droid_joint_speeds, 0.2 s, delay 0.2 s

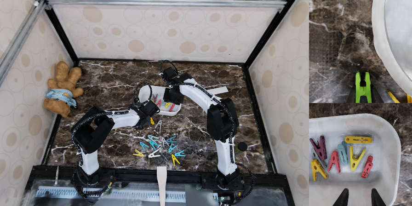R joints 33 122 103 -60 3 44, 390 -64 90, 18 6 -98, -19 -98 -9, 35. L joints -43 108 58 -25 -22 -54, 310 107 15, 43 11 -90, 25 -97 0, 20. Camera -126 17 961, 50 1 -87, 3 -100 0

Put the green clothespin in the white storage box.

[0.15, -0.58, -0.78, 0.20, 0.01, -1.24, 0.61, -0.07, -0.42, 0.15, -0.62, -0.05, -0.06, 1.00]
